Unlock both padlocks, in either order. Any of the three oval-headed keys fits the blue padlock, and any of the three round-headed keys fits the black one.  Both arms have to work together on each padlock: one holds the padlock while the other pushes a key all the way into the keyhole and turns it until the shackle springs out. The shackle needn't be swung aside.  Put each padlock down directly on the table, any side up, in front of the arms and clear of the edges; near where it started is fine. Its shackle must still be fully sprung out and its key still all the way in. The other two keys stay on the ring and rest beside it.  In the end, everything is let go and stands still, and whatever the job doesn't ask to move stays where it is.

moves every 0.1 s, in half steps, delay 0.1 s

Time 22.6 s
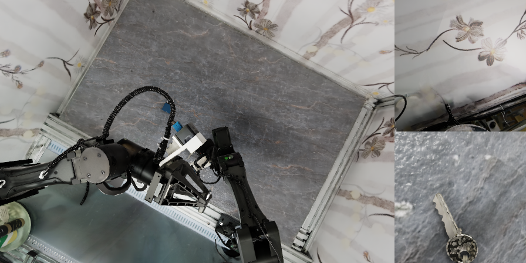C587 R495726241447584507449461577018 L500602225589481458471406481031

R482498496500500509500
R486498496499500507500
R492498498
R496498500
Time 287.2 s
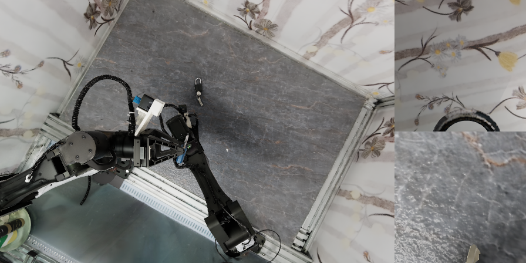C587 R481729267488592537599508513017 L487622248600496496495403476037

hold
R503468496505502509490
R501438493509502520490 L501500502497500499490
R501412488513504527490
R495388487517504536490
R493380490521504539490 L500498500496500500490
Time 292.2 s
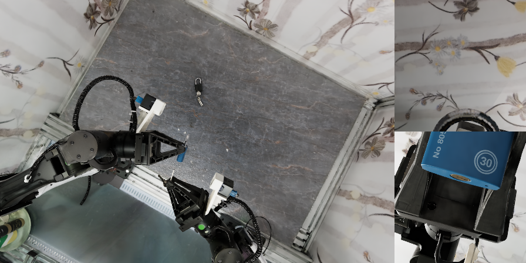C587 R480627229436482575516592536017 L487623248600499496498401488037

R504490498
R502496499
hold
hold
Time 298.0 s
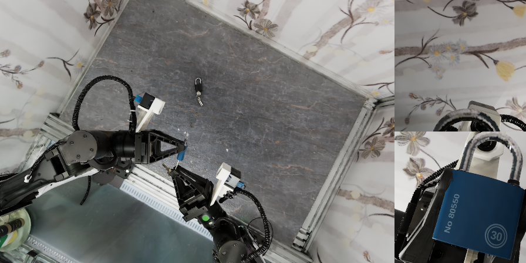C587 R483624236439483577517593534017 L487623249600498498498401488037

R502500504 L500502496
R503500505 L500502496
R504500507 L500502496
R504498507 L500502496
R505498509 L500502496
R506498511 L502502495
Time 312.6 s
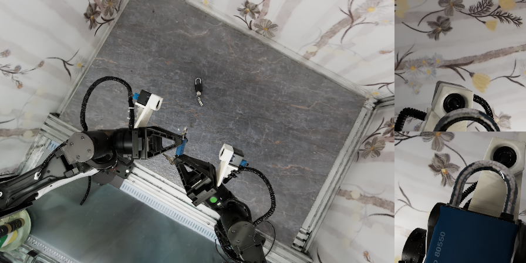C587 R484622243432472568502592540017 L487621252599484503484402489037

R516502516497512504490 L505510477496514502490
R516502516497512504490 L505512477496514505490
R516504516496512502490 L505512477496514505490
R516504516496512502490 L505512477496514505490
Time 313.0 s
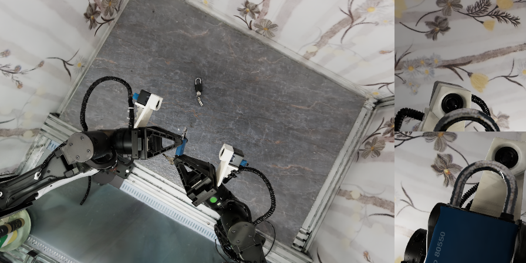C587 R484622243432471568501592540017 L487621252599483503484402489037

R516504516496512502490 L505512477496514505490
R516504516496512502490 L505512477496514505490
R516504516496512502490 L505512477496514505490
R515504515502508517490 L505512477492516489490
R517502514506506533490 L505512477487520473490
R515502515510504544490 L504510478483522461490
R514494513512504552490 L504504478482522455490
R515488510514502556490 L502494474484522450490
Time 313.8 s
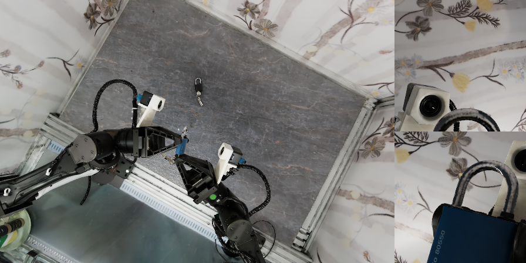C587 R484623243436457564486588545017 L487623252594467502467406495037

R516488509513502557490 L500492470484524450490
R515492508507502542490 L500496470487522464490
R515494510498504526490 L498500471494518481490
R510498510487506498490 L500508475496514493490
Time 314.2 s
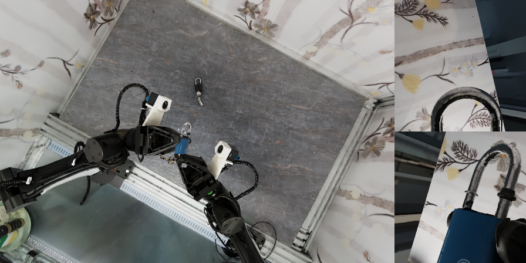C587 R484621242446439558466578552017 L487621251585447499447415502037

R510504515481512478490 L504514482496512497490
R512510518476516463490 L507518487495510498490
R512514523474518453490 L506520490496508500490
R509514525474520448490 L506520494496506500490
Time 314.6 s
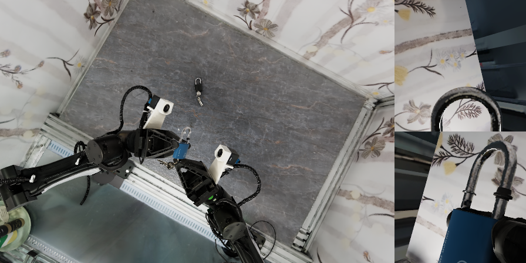C587 R484621240441448561475584548017 L487620249583444496444417504037

R507512526475520445490 L504516495495506498490
R509512525476522443490 L504518495495506498490
R512518523476522443490 L507522496493506499490
R513520520477522442490 L509524495494506501490
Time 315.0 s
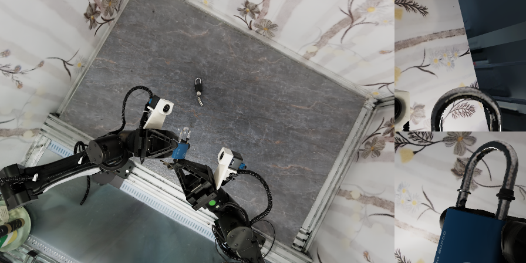C587 R483620241433469567498591541017 L486619250580441497441419504037

R514520517477520442490 L511524494494508501490
R515520515479520441490 L510522493496508500490
R517520511479518441490 L510522490496508502490
R516522509482518442490 L510524490496508502490
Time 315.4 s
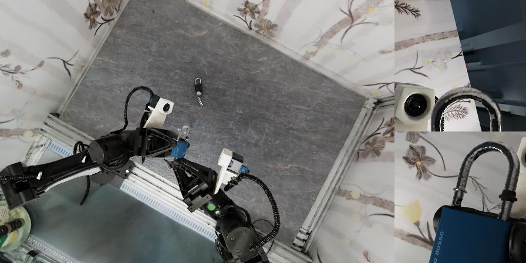C587 R483620241431493572524592532017 L486619250579438497438421506037

R516522509483520443490 L510522490496506502490
R516520509483520443490 L510520493496506500490
R515518508486518444490 L508518493496506500490
R516516509491516457490 L508518493
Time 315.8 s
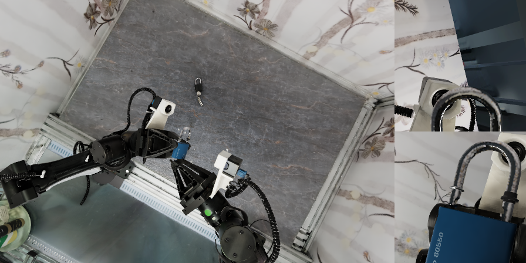C587 R483621241436517575548585522017 L487620250578437497437422508037

R515516508496512472490 L506518494
R514510508500508484490 L506514494
R510504510503506489490 L503506496
R507498510503506494490 L500500496
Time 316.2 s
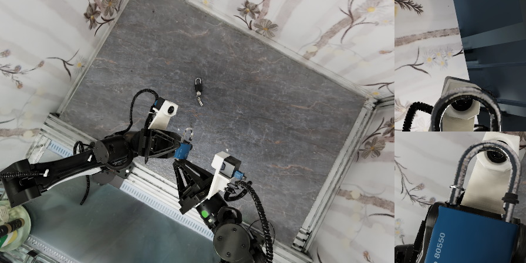C587 R485623241440526576557580518017 L488623249579439497439421509037

R506496511504506495490 L498500496
R505494509504504495490 L496498497
R505494509504504495490 L495498496
R505494509505504497490 L495498496
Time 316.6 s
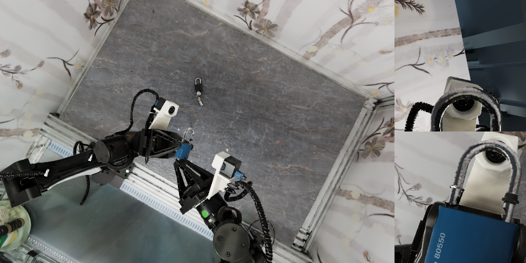C587 R485624241440526576557580518017 L488623249579439497439421509037

R505494509505504497490 L495498496
R505492509505504497490 L495496496
R505492509505504497490 L495496496
R505492509505504497490 L495496496
R505492509505504497490 L495496496
R505492509505504497528 L495496496
R505492509505504497528 L495496496
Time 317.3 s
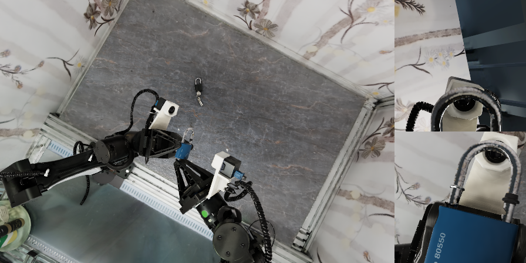C587 R485624241440526576558580518022 L488623249579439497440421510037

R505494509505504497522 L495494496
R508498511504506498500 L485482494503500489490
R508498511504506498500 L485482494503500489490
R508498511504506498500 L485482494503500489490
R508498511504506498500 L485482494503500489490
R508498511504506498500 L485482494503500489490
R508498511504506498500 L485482494503500489490
R508498511504506498500 L485482494501502490490
R508498511504506498500 L485482494503500489490
R508498511504506498500 L485482494503500489490
R508498511504506498500 L485482494503500489490
R508498511504506498500 L485482494502500492490
R508498511504506498500 L485482494501500490490
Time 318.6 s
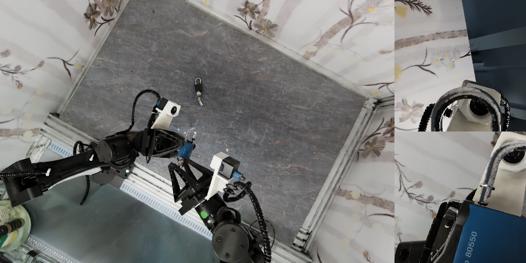C587 R484623240440526575558579519044 L490625250581441497442419510037

R508498511504506498500 L485482494501500490490
R508498511504506498500 L485482494501500490490
R508498511504506498500 L485482494502500492490
R508498511504506498500 L485482494502500492490
R522490499504506498500 L485482494502500492490
R535484490504506498500 L485482494501500490490
R554474473504506498500 L485482494501500490490
R570464457504506498500 L485480494503500489490
R576464456512504493500 L484480500503498489490
R568472458519498490500 L484480504501496490490
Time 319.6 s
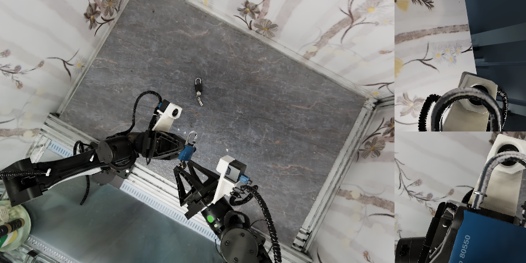C587 R493619239444523580559579518044 L489625244580441488442419511037

R530512450516480482500 L491488541498484508490
R505546454512468480500 L499498557496478527490
R490576465509464479500 L504512562499476544490
R486582471512462480500 L512526560499478553490
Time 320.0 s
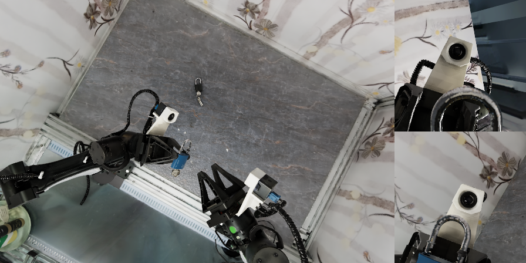C587 R502620237446520582566571526044 L485622244582445485446416506037

R480580472516460482500 L516546559501478561490
R477574474519460485500 L519568560500478566490
R473572476521460489500 L514584559500476568490
R470572478519462490500 L505590556502476567490
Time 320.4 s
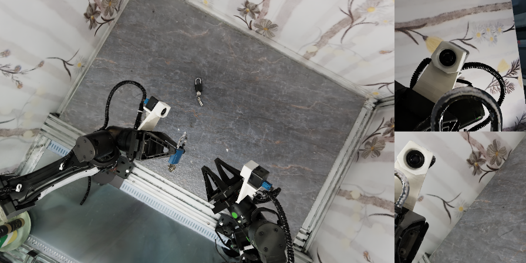C587 R503635239441521578570562536044 L484626247594468485468405499037

R471570480520464491500 L496594555504476566490
R471568480520464491500 L489598551506476565490
R472566481519466492500 L483604548508478564490
R471566484519468492500 L476608545509478563490
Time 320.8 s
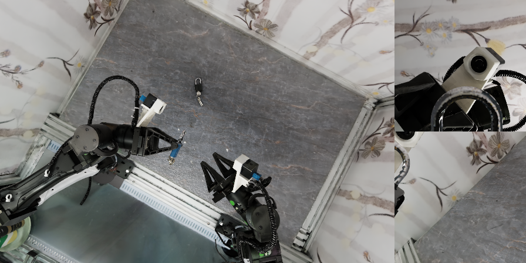C587 R503648241436519575570554546044 L483638250599496488495400493037

R470570487517468493500 L469612544512478564490
R471578488514468492500 L466614541514478563490
R473554483509472495500 L470586537511480549490
R472550481510472497500 L467586536512480548490
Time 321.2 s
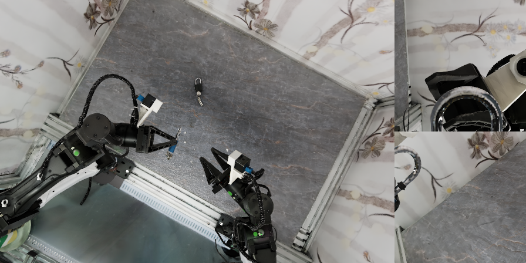C587 R502660244433517572570547554044 L479651252597522490520403488037

R472552481512472496500 L463590541515478549490
R473552480507474496500 L468576542514478542490
R473562480504474495500 L465584544514478547490
R473560480507474496500 L460590544517478552490
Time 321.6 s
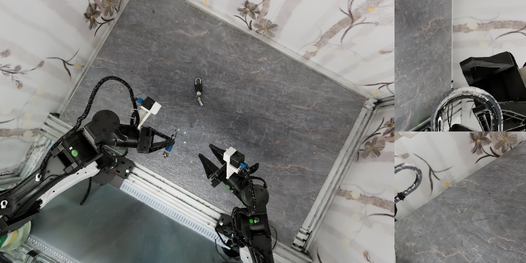C587 R501666246430515570569541560044 L476661252593537492536408484037

R475554479505476497500 L464580542516478546490
R476562481504476495500 L460586540516478550490
R474560482506474494500 L457592539518480554490
R475554479504474495500 L461584537515482549490
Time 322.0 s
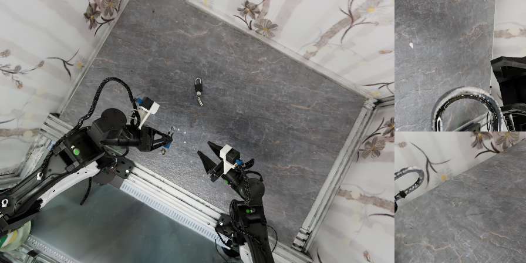C587 R500675249428514568568536564044 L472671254585553498551416480037

R475562479504474495500 L456594535515482553490
R472564479507474496500 L451602536518482558490
R473554476505474497500 L454592532515482553490
R474560478504474495500 L447606533515482558490
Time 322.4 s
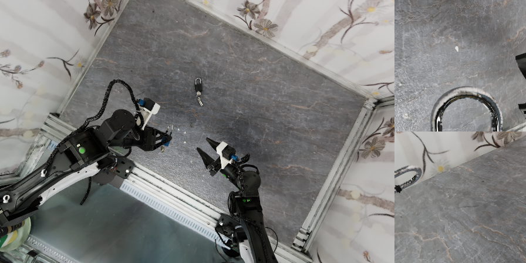C587 R499686251426515566567531568044 L470680256575566503565427477037

R475558479509472495500 L442612536516482564490
R476550477505476497500 L446594531514484556490
R475560475504474495500 L443596533516482559490
R473558476509472495500 L439598535520482562490
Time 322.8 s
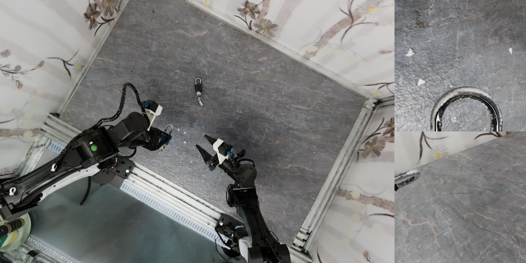C587 R498693253424514564565525572044 L468690257562578508577441475037

R473576480511470492500 L438608536520482571490
R474578482510470490500 L434606538521482573490
R475544479511472494500 L439578538519482560490
R474526482513472495500 L439562538521482555490
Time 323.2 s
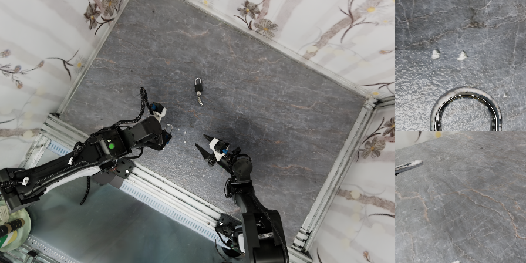C587 R497707254422517560562518576044 L467703258543589512588461473037

R475522479513472495500 L440554537520482553490
R477534478507472496500 L441552534518484554490
R479538473503474496500 L443544533518484550490
R479526470499476498500 L446526531517486541490
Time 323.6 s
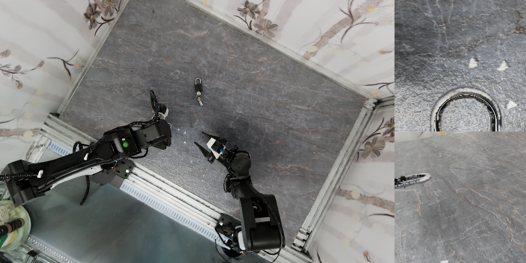C587 R496710256420514558559508580044 L465710259530594515593475474037

R478522469499476498500 L449516532517486536490
R481520469496476497500 L452514533517488536490
R481528469496476497500 L452516533517488541490
R483532468494476497500 L454516532517488541490
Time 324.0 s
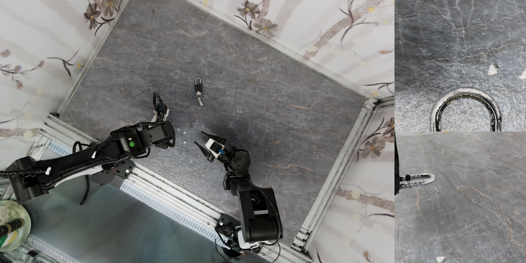C587 R496712257418513556557501582044 L464712260524595518595481475037

R480534468494476497500 L451514531517488541490
R479530466492476498500 L449512532517488539490
R481522465490478499500 L448506530517490536490
R481518465488480502500 L449502528515490533490
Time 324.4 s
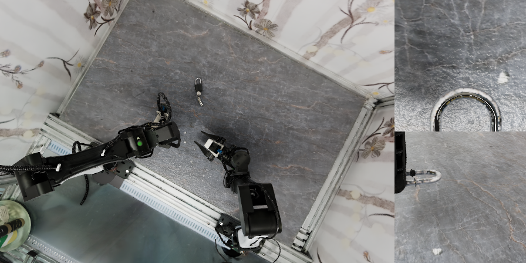C587 R496714257417514555555496584044 L465715261518596519596487475037

R484516466486480503500 L451500527514492531490
R484518466484482504500 L451500527514492529490
R484518466484482504500 L448500526514492529490
R483518464483482502500 L451502522513492527490
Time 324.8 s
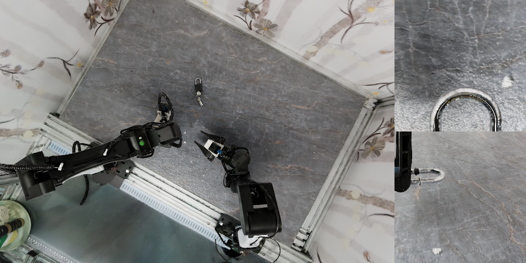C587 R495714257417513554554495584044 L464714262515597521597490476037

R485516467483484502500 L455502518511494524490
R487516473483486502500 L462502514508496519490
R491510480488492502500 L473500510507496512490
R495504487494494501500 L481500508505498509490
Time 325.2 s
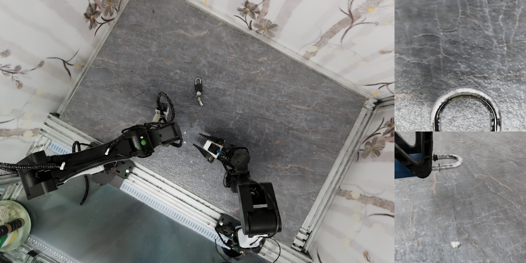C587 R494716254414516548549501587044 L460714263507597525597499477037

R498500492 L491498505
R500496500 L496500502
R498494501
R499494503
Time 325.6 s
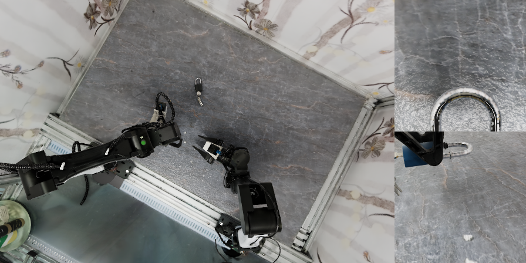C587 R494717253413516546547503588044 L459714264505596527597501478037

R502494504
R502494504
R501494502
R499494503
R501496502
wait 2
